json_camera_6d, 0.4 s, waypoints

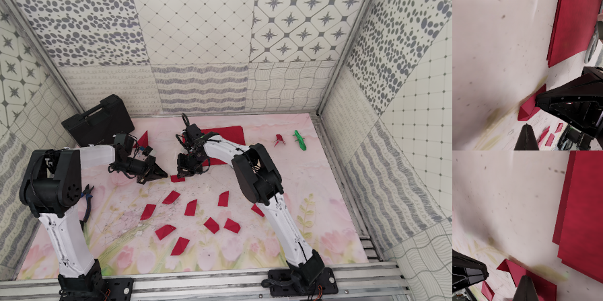R -187 98 912, -63 56 53, 76 31 57, 0. L -242 96 895, 77 32 56, 62 -60 -50, 0. Camera 794, 0 -62 -79
{"right": {"position": [-0.187, 0.098, 0.912], "rotation": [-0.156, -0.763, 0.627, 0.758, 0.315, 0.571], "gripper": 0.000}, "left": {"position": [-0.242, 0.096, 0.895], "rotation": [-0.179, -0.732, 0.657, 0.617, -0.603, -0.505], "gripper": 0.000}}

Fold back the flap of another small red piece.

{"right": {"position": [-0.175, 0.121, 0.927], "rotation": [-0.135, -0.738, 0.662, 0.809, 0.304, 0.504], "gripper": 0.000}, "left": {"position": [-0.243, 0.095, 0.901], "rotation": [-0.177, -0.759, 0.627, 0.646, -0.570, -0.508], "gripper": 0.000}}
